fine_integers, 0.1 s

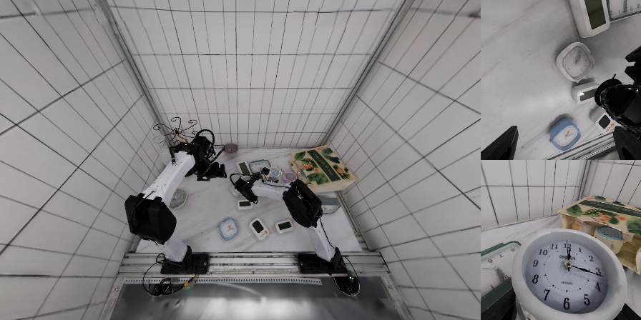R 391 -115 118, 72 -67 -20, -66 -74 13, 82. L 339 178 204, 12 -36 -93, -7 -93 35, 92. Camera -54 60 800, 65 0 -76, 0 -100 0
39114,-11511,11756,19842,-6371,15416,8206,33850,17801,20394,27724,-673,1861,9201

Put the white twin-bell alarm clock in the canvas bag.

39370,-15171,10412,19133,-7092,14042,4088,33961,17775,20294,27738,-587,1880,9260
